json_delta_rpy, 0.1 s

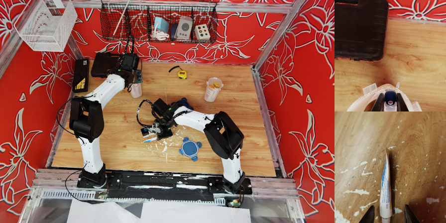R 227 47 27, -15 39 -91, 92 40 2, 39. L 523 185 134, 65 4 -76, 9 -100 3, 15. Camera -112 -10 908, 48 1 -88, 4 -100 1

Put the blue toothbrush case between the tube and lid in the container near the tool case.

{"right": {"position": {"x": -0.3, "y": -0.2, "z": -1.1}, "rotation": {"roll": -0.1, "pitch": 0.1, "yaw": 0.0}, "grip": 0.40}, "left": {"position": {"x": -0.7, "y": 0.6, "z": -1.3}, "grip": 0.00}}
